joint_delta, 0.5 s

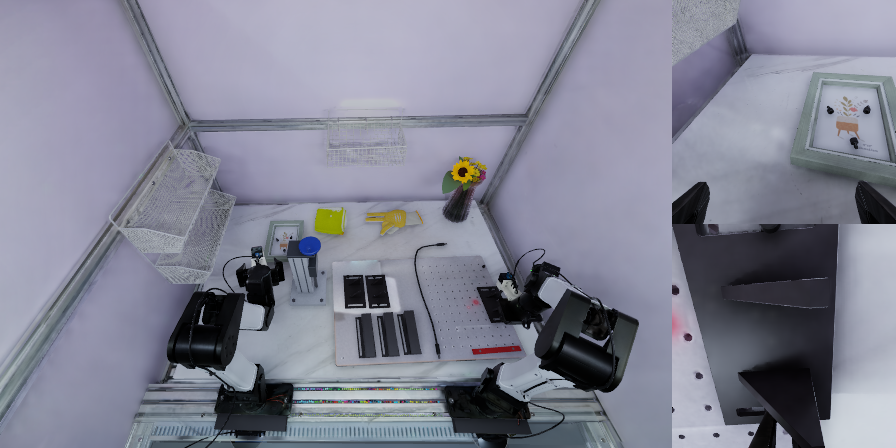R joints -33 89 45 -42 -4 -33, 219 -432 31, 11 0 -99, 0 -100 0, 8. L joints -2 91 19 52 -21 0, 375 347 95, 89 32 -33, 29 -95 -12, 95. Camera -117 64 879, 65 3 -76, 2 -100 -3

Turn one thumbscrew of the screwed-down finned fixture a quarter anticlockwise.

R484528527474474197492
